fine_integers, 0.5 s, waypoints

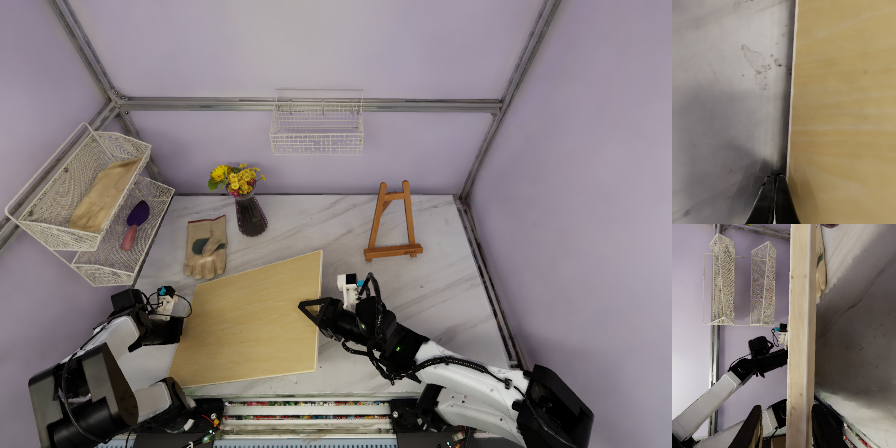R 186 -3 207, 43 88 -22, 3 -25 -97, 33. L 208 372 14, 34 -10 -93, 1 -99 11, 0. Camera -120 -61 902, 63 -1 -78, -1 -100 1
18617,-329,20659,-17889,2874,-4196,3334,20767,37201,1448,29864,462,5283,0

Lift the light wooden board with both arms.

20175,-1337,19660,-18389,4717,-7364,3400,20981,37315,1448,29858,446,5393,0
